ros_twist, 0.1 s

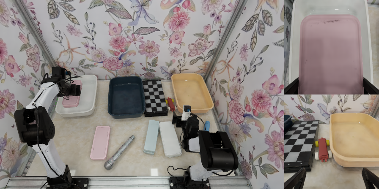R 372 -314 99, 96 -1 -28, 0 -100 1, 94. L 490 371 160, 50 6 -86, 9 -100 -1, 88. Camera -138 -58 888, 64 -1 -77, -1 -100 1

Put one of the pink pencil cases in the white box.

right_twist: {linear: {x: 0.000, y: 0.000, z: 0.000}, angular: {x: 0.00, y: 0.00, z: 0.00}}
right_gripper: {position: 0.094}
left_twist: {linear: {x: 0.080, y: 0.058, z: -0.093}, angular: {x: 0.00, y: 0.00, z: 0.00}}
left_gripper: {position: 0.047}
